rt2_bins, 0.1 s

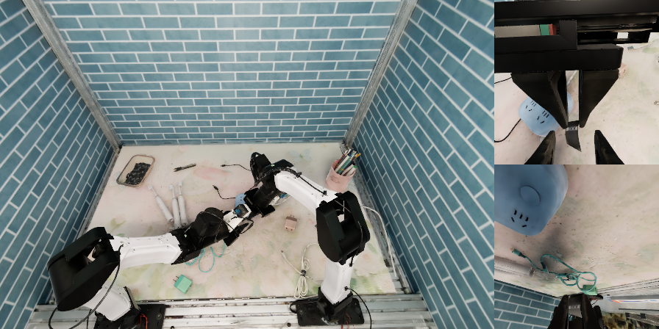R 283 -63 108, -14 46 -88, -81 -56 -16, 13. L 264 -42 112, 56 -68 -48, -82 -54 -19, 38. Camera -133 -47 881, 65 -2 -76, -3 -100 0

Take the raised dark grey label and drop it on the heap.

0 127 128 127 128 130 128 255 128 128 128 128 128 128 150
